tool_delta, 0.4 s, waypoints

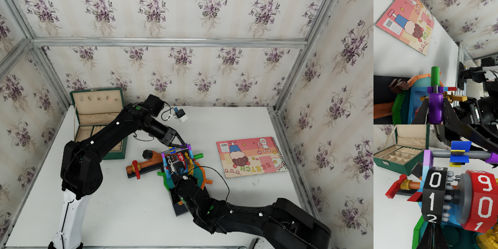R -37 752 380, -47 39 79, 87 6 49, 0. L -5 689 483, 83 51 -23, 25 -70 -67, 17. Camera 867, 1 76 65, 100 -2 0

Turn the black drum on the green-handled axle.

R502500499500502502500 L500500500501500499483
